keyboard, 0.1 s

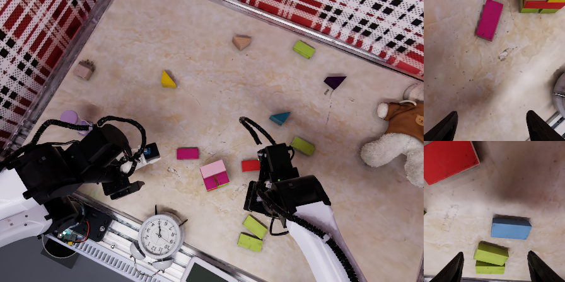R 143 700 8, 1 100 -5, 97 -2 -26, 73. L -184 679 91, 34 93 12, 34 0 -94, 78. Camera 766, 1 97 23, 100 -1 0

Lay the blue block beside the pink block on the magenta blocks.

R> d4 f3 s3 e1 x1
